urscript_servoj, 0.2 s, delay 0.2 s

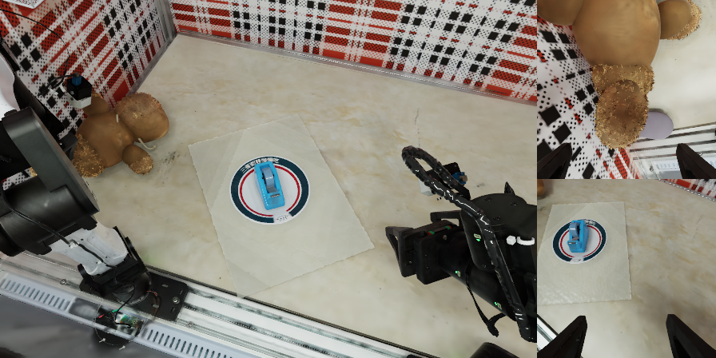R joints 55 39 44 -47 15 12, 170 -144 208, 62 42 -66, 57 -82 1, 73. L joints 52 77 71 -70 1 76, 168 515 173, 15 18 -97, -39 -89 -22, 93. Camera -125 -3 708, 52 16 -84, 29 -96 0
servoj([0.9569, 0.6781, 0.7645, -0.8225, 0.2635, 0.2094]) # right
rq_move(53) # right
servoj([0.9136, 1.3514, 1.2353, -1.2212, 0.0209, 1.3272]) # left
rq_move(0) # left

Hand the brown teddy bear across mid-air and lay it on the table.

rq_move(51) # right
servoj([0.9133, 1.5237, 1.1355, -1.0240, 0.0035, 1.3364]) # left
